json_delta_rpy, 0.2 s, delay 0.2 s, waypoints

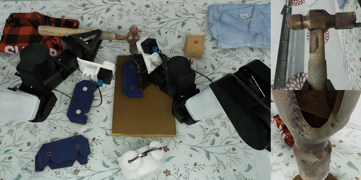R 448 -3 76, 71 69 -15, 69 -72 -1, 7. L 446 91 171, 76 -65 0, 2 3 -100, 23. Camera 3 -1 696, 48 -1 -88, 0 -100 1

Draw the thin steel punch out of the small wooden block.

{"right": {"position": {"x": -2.1, "y": -5.7, "z": 41.6}, "rotation": {"roll": -0.7, "pitch": 1.6, "yaw": 0.0}, "grip": 0.01}, "left": {"position": {"x": -2.0, "y": 17.8, "z": 77.1}, "rotation": {"roll": -0.9, "pitch": -4.5, "yaw": 0.3}, "grip": 0.00}}
